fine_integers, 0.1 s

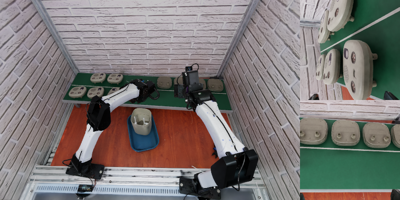R 418 -197 294, 77 -1 -64, 8 -99 11, 91. L 449 172 169, 48 73 -49, -7 -52 -85, 66. Camera -106 -87 877, 58 10 -80, 14 -99 -2
41774,-19676,29397,27758,1793,13027,9092,44947,17245,16852,-20817,3735,-4840,6606

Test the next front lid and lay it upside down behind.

40656,-20452,28790,28678,-26,12775,9208,44990,18127,14765,-19863,3781,-4586,6712
